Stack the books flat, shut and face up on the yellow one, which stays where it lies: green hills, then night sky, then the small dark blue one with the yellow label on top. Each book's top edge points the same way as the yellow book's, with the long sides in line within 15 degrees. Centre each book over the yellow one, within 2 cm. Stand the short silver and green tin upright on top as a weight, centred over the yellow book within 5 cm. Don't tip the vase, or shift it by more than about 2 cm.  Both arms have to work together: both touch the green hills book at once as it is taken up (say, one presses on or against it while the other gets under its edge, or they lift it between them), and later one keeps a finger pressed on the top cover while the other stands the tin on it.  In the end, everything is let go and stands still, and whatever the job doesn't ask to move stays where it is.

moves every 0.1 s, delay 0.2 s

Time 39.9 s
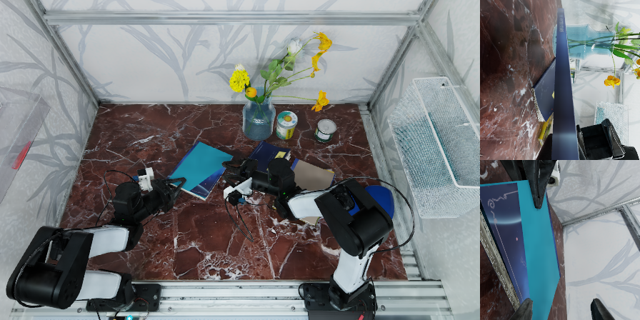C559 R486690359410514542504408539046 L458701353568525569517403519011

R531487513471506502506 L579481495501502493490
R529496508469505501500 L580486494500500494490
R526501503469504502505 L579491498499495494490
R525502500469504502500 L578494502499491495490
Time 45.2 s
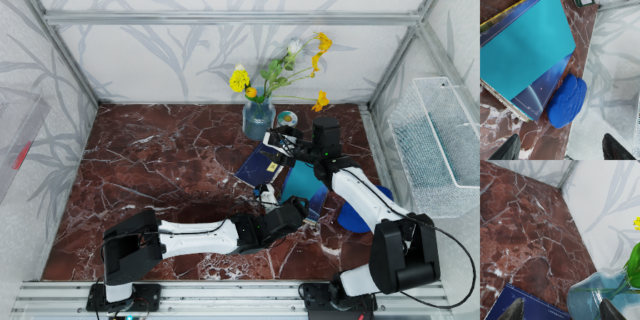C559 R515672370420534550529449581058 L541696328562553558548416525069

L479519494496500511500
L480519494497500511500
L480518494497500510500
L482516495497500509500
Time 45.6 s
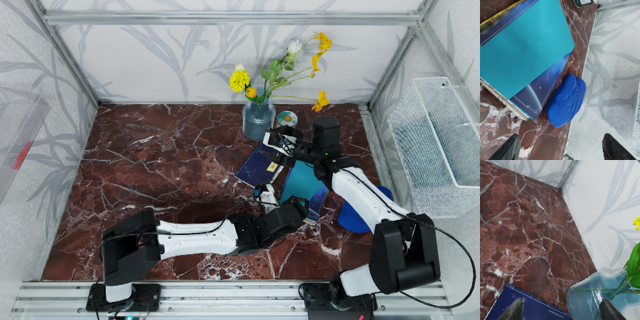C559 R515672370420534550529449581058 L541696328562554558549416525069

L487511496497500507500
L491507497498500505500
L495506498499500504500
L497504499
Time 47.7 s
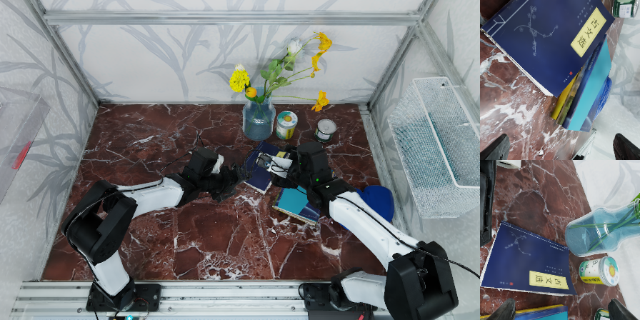C559 R524688362463558572532435569072 L499711357577559524555419522087

R494543486511515468500 L500500529504524482500
R496536486511511473500 L502502520503519485500
R497528486511509478500 L503504515502516488500
R502519488508505485500 L502505511501510492500
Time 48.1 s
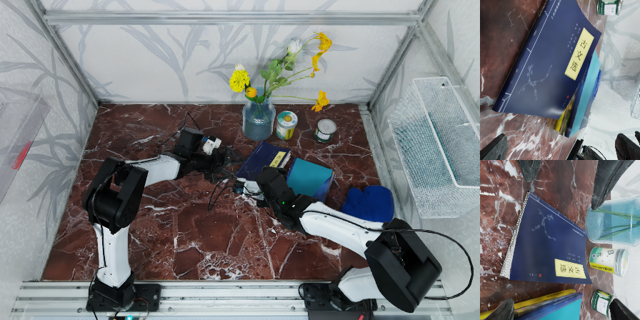C559 R516705355488563577512424564074 L496713372588546510546412510090

R503514490504503490500 L501505511501505494500
R506508493502502494500 L499505506500502496500
R507505496502502496500 L499505504499502497500
R507503497502502497500 L500504504499502497500
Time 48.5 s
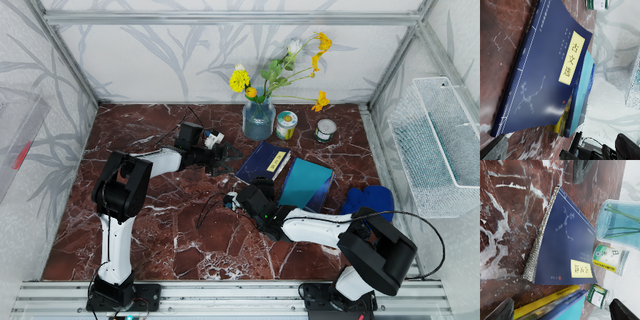C559 R513712351499561580500420561074 L496713376591541504541409504090

R507503497502502498500 L500504504499502497500
R506503496501502498500 L500505504499502497500
R506504496501502498500 L499506503499502497500
R506503496 L499505502
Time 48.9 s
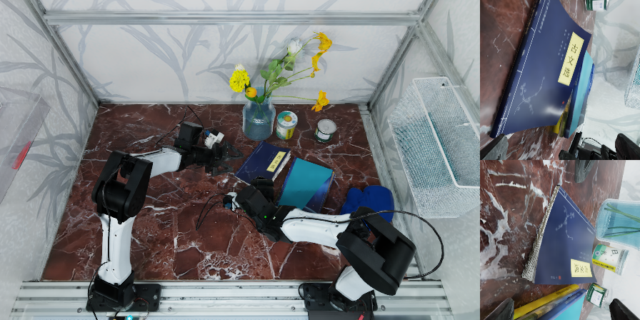C559 R513712351499560580500420560074 L496713376591540504540409504090

R504503497 L500502501
R502501499 L501497501
L502496501
L501498501
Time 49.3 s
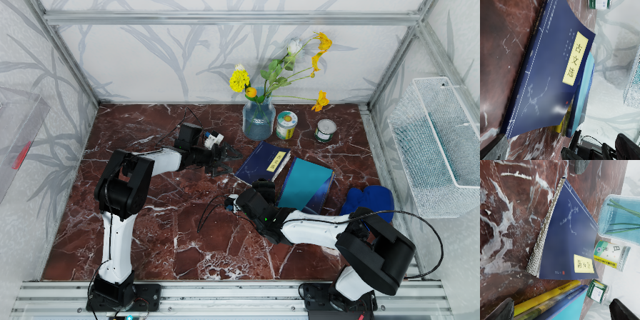C559 R515713350502560580498420560074 L496715377592539502539408505090

hold
hold
hold
R500502502
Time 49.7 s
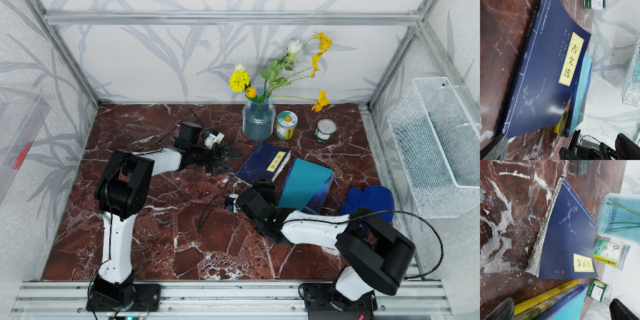C559 R515713350502559581499419559074 L496714377593538502538407504090

R500505503
R500511506 L499501500
R501517509500499499500
R502519511 L498501501
R501518512 L498501501
R499513512 L498501501499501501500
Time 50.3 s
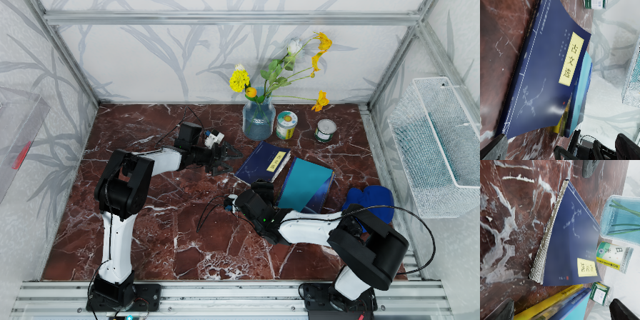C559 R514716351502559581499419559074 L496714377593538502538407504090

R497510512500497501500 L497501501
R497509511499497501500 L497502500
R497509511499497501500 L496504498
R497507513499497501500 L497504497
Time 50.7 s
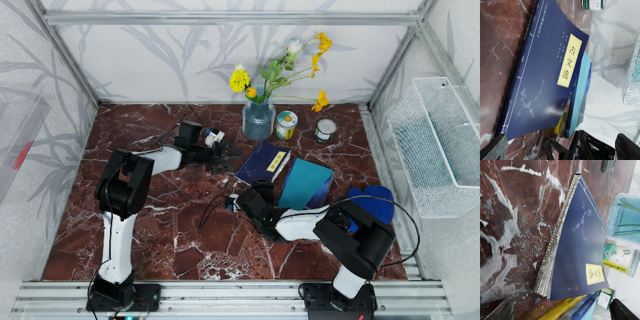C559 R515721354503559581499419559074 L496713378592538502538408502090

R496505515499497501500 L498504498
R497505516498497500500 L499503498
R497505516498497499500
R498503514497497499500
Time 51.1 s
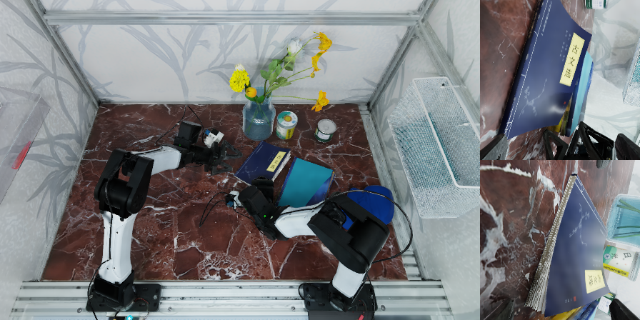C559 R515722359502557582500418557074 L495714377592539501539408504090

R498501513497497499500
R498498513497497498500
R498495514498498498500
R499493515
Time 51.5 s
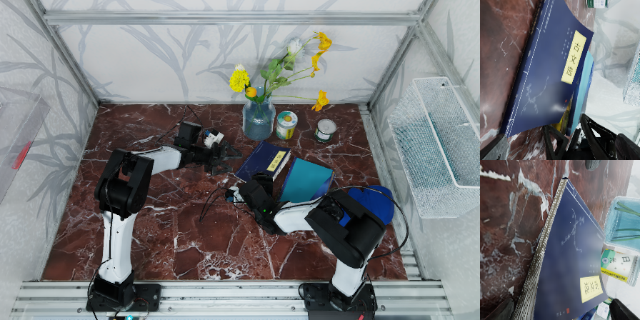C559 R514722361501558582500418558074 L495714377592539501539408504090

R499490516
R498487517502498500500
R497484519504498500500
R496481520508498500493
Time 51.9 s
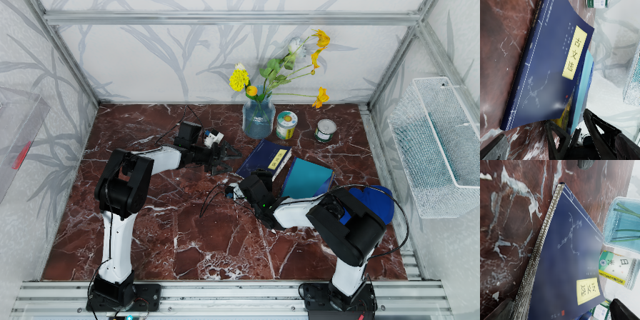C559 R514721364502559581499419559074 L495714377592539501539408504090

R494477522512498501493
R493478522513499501483
R494482520512500501486
R494489514511500500476
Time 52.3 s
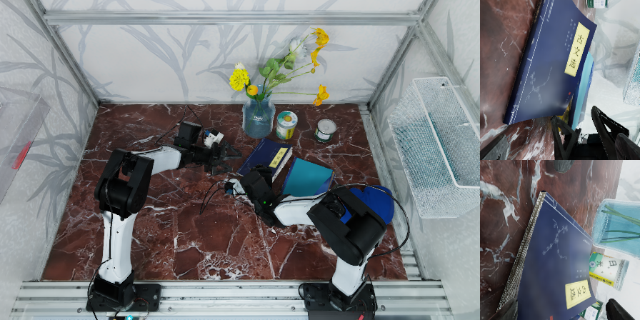C559 R514718368500554584498416554065 L495714377592539501539408504090

R493493510510500500483
R493499504509500500472
R492504499508500500480
R494503497508499500477
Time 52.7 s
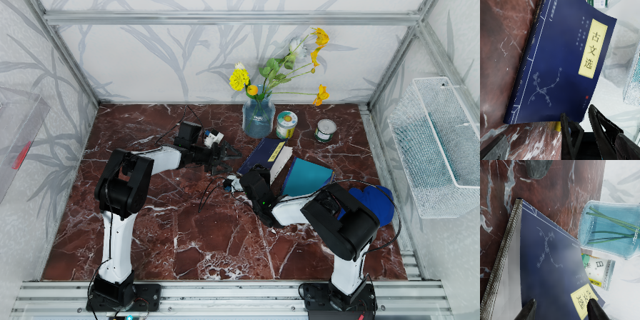C559 R512716371501547588498412547034 L495714377592539501539408504090

R497499499507499500487
R505486501509497500488
R510478501510495501494
R513480492508490501500
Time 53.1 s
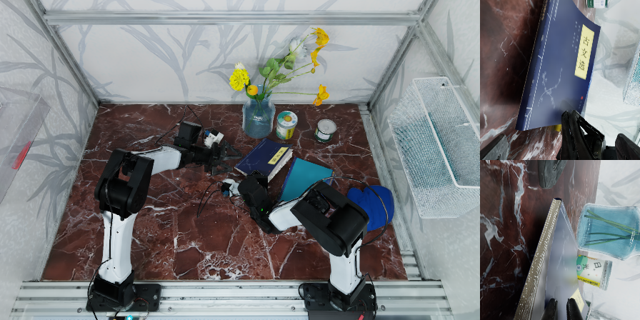C559 R511718370501540592498408540005 L495714377592539501539408504090

R512484484504486501500
R509481481504484503500
R506478480504482505500
R502478485505484505499
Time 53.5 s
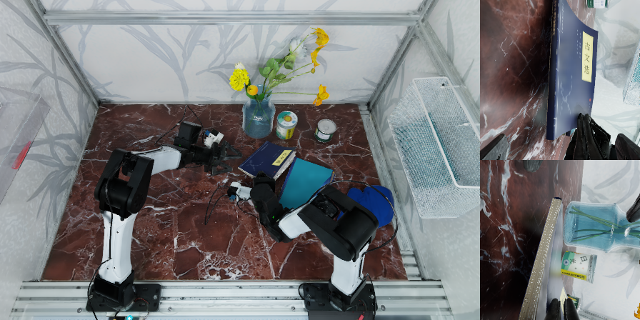C559 R515713366493534594496406533002 L495714377592539501539408504090

R501478490506488505499
R497480498506492505499
R495482501505494504499
R495482504505496504499
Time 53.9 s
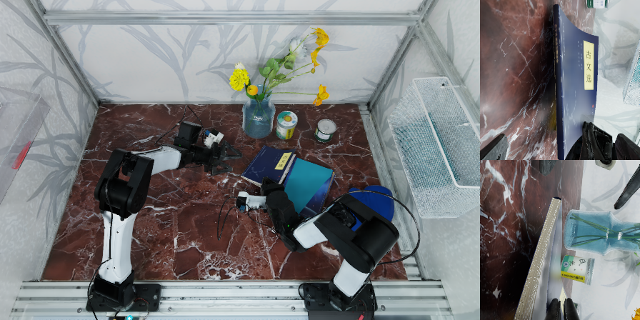C559 R518712359481534592494406533002 L495714377592539501539408504090

R495482504505497504499
R495483503505497504499
R495483503505497504499
R496484503505497504499
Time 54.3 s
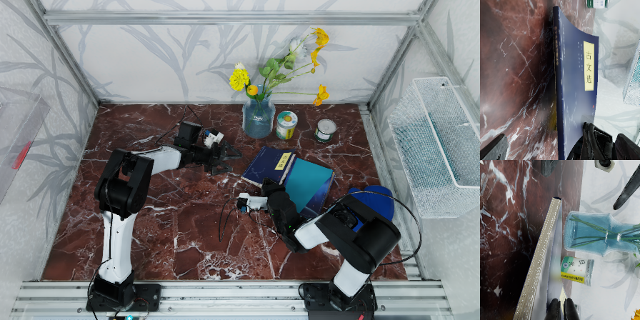C559 R518711359480533592493406533002 L495714377592539501539408504090

R497489502503498503499
R498495501
hold
hold
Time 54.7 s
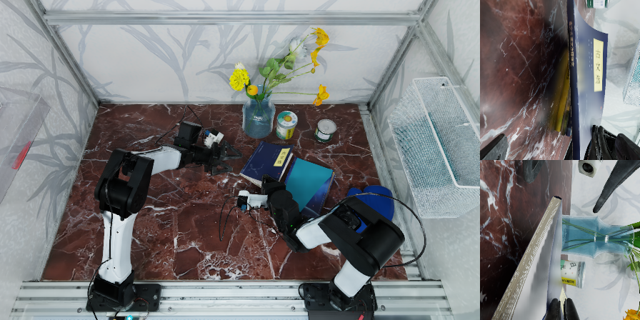C559 R517707360477529593496404529002 L495714377592539501539408504090

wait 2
L505501500
L511502500
L524505500500499500500
L535509501500498500500
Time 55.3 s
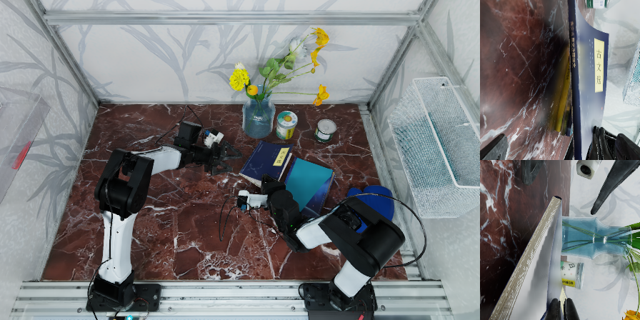C559 R517707360476528593496404528002 L495714377592538501538408504090

L545512501500497500495
L548511504500496501495
L538503510500495499484
L528496514501494498487
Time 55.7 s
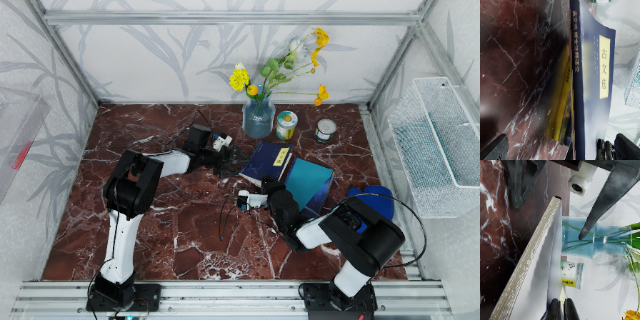C559 R517707360476528593496404528002 L505718375592538500538408505087

L515491514499493497474
L507490513498494496481
R500500500500500500514 L504490510497494495473
R500499501500500500505 L502491508496495496482
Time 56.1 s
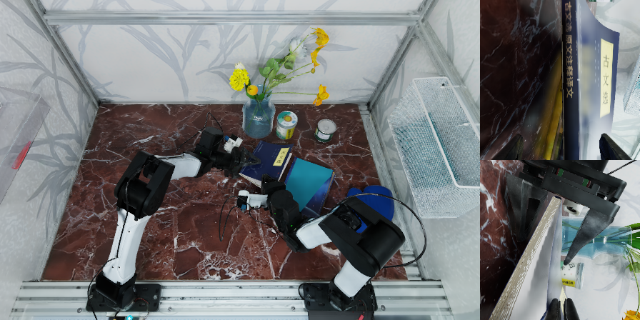C559 R517707360476529593496404529002 L513718376593536501536407508059

R501496500500501500509 L501493506496496496485
R501493500500501500505 L501495505497497497495
R503488491500500500517 L500497504498498498500
R506486482499500499512 L500498503
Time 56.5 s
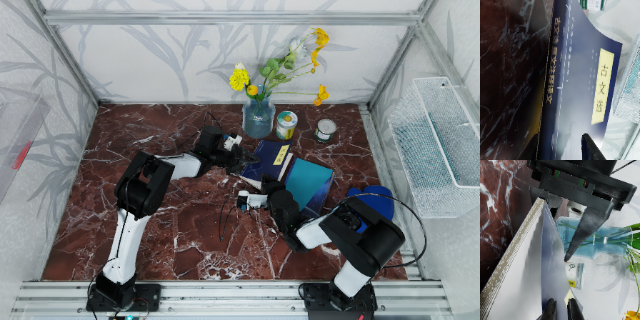C559 R517707360476528593496404528010 L513715377594533504532406512033

R511487472498501498514 L500501502500499499489
R512491464497501497509 L499504501500499500488
R512497466496502496509 L499507501500499500479
R513498471496503496505 L497511500500499500484
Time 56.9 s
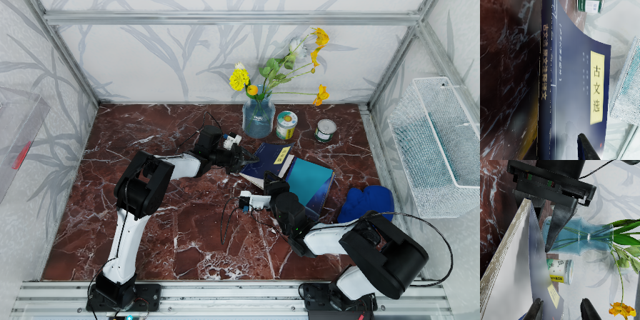C559 R518698353473525593499403525032 L513715378595532504531406514022

R514504477495503495506 L498504501500499500485
R514510479494503493500 L498505497497499502490
R513513482494503492505 L498496496495499503491
R511513484494503492500 L498485496495499503491
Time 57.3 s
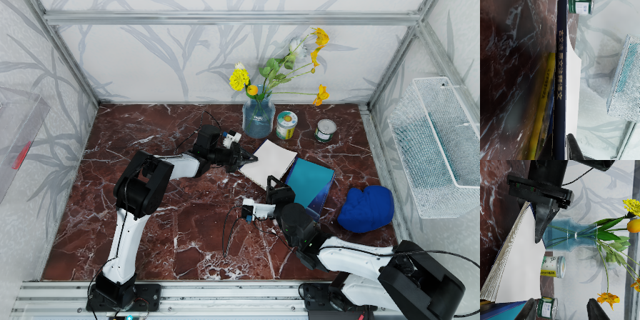C559 R519691346472521594502403523039 L513713379596529505528405510010

R511515488494503493500 L498475496495499503491
R510516492494503493500 L498466497496499503491
R509517495495503493500 L499463499
R507517496495502494500 L501457503503499499491
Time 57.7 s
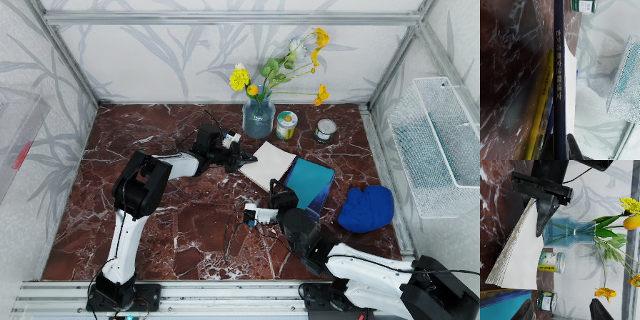C559 R521690343473523594501403524043 L512713377595532504531406515009

R505514496496501495500 L502458506506499498491
R505513497497501495500 L503462507507499497491
R504512497497501495500 L504465508507499497491
R504510497498501496500 L504467508507499497491
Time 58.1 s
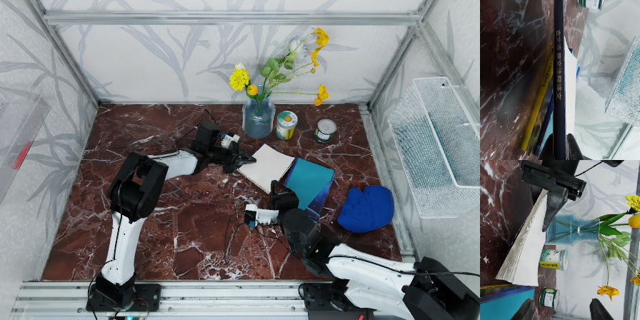C559 R522691342475525593499403526043 L511710376594534502533408520009

R503507498498501497500 L504467508507499497491
R502504499 L504466508508499497491
L504468507507499497491
L503476505506500498491
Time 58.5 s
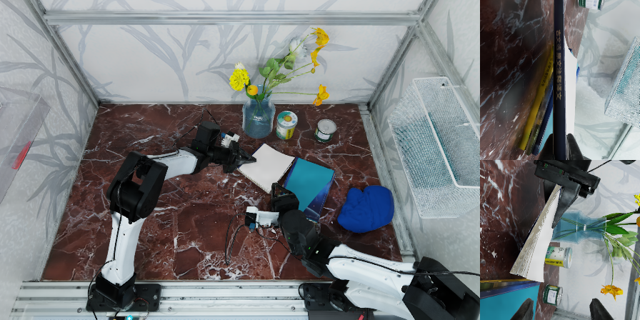C559 R523694341476528593496404528043 L511709376594535502533408519009

R499498500 L502490502
R499498501 L501503500
R499498501 L500510498
R499498501 L500509498
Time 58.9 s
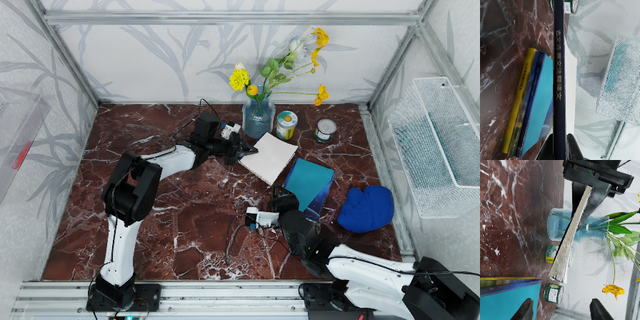C559 R523695341477529593495404529043 L512700378595531505530406513009

R499498501 L500508498
R499498501 L499508498
R499498501 L499508499
R499498501 L499507499
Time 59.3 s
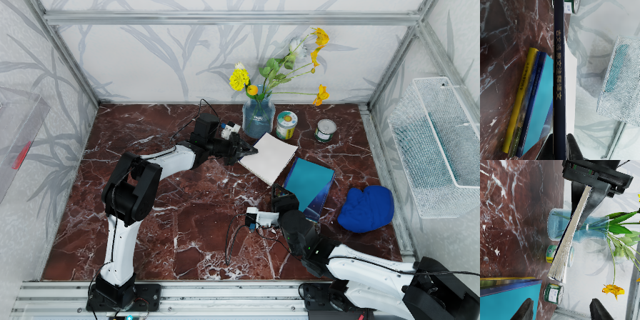C559 R523695341477529593495404529043 L512700378595532505531406513009

R499498501 L500507498
R499498501 L500507498
R499498501 L500507499
R499500502498500505500 L502503504505498499491
R500503503494500508500 L504499509512497498491
R509498513491503516506 L510494508520495496491
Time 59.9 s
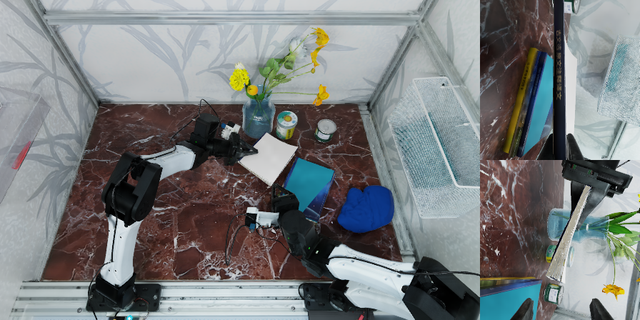C559 R523695341477529593496404529043 L512700378595532505531406512009

R518493523489507523506 L516488507527495495491
R531486533488512531514 L523485498525495493491
R538484536487514536511 L526481493522495491491
R547488538486514539516 L526481489516495490491
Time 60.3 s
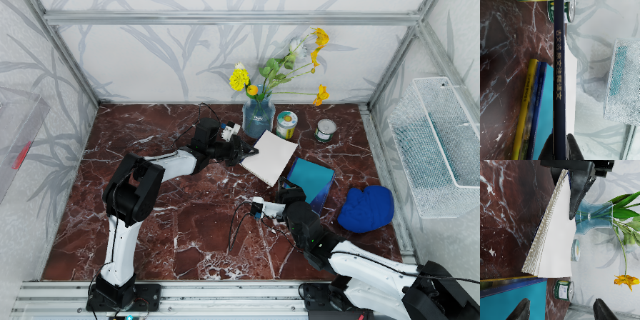C559 R531692349482531593519408534053 L515702378595529514529404498009

R550492537485513540511 L524481488510495490491
R552500536484511541515 L523484489503495491491
R551506536483510542510 L523487489499496492491
R549512538482508542515 L524491489496496493491
